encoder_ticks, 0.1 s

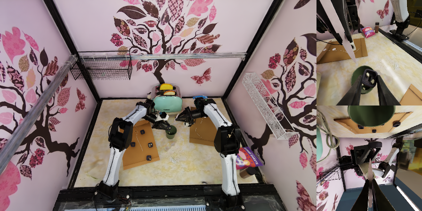R joints 13 137 124 -80 -79 87, 412 -42 210, -22 95 -20, -97 -23 1, 9. L joints -17 134 111 -64 68 89, 390 20 140, -25 -88 -39, -96 29 -3, 32. Camera -85 39 907, 65 5 -76, 8 -100 0
2193,3607,3461,1133,1153,3043,9,1856,3574,3308,1316,2819,3056,32

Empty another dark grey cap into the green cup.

2211,3603,3454,1144,1165,3046,0,1848,3619,3363,1283,2840,3059,20
